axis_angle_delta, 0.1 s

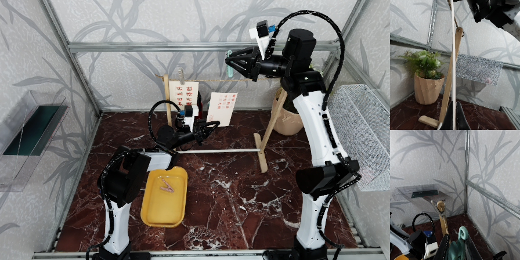R 454 -61 516, 30 95 -2, 95 -30 -6, 20. L 403 -32 285, 23 -93 29, -96 -18 20, 1. Camera -123 50 886, 64 0 -77, -1 -100 0

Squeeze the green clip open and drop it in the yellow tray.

right position: -5.9 -0.7 3.4; rotation: 0.13 -0.99 -0.05 2.8; gripper: 1.8
left position: -1.5 -0.4 -1.5; rotation: 0.91 -0.34 0.24 9.0; gripper: 0.0
